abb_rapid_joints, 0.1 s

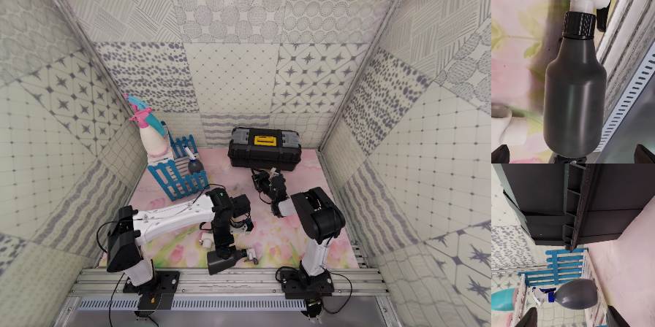R joints 19 110 40 62 -16 88, 444 -107 122, 82 56 -14, -11 -8 -99, 50. L joints -62 104 87 -82 15 11, 104 21 125, -32 1 -95, -90 -31 30, 92. Camera -47 -60 802, 64 -1 -77, 0 -100 0
T_ROB_R: MoveAbsJ [19.0,109.8,40.1,62.1,-15.9,87.6], vmax, fine, tool0;
T_ROB_R: g_MoveTo 50.4;
T_ROB_L: MoveAbsJ [-61.7,104.5,87.3,-81.9,14.7,11.0], vmax, fine, tool0;
T_ROB_L: g_MoveTo 91.9;

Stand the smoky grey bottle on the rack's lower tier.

T_ROB_R: MoveAbsJ [19.4,110.2,40.1,65.5,-17.6,88.0], vmax, fine, tool0;
T_ROB_R: g_MoveTo 49.7;
T_ROB_L: MoveAbsJ [-61.8,104.7,87.6,-82.7,15.2,10.9], vmax, fine, tool0;
T_ROB_L: g_MoveTo 92.1;
